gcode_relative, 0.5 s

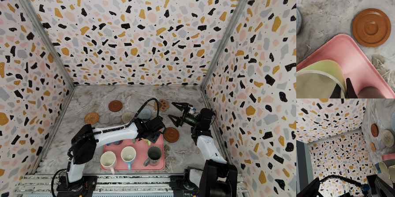R 317 -213 252, 59 81 -4, -23 12 -97, 91. L 240 -109 93, 33 -27 -90, -60 -80 1, 9. Camera -137 -56 886, 65 -2 -76, -1 -100 2

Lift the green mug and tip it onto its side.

T1 G91 G1 X0.0 Y0.0 Z0.0 A0.0 B0.0 C0.0 S92.0
T2 G91 G1 X-0.1 Y4.3 Z55.9 A-2.1 B0.4 C1.3 S0.0
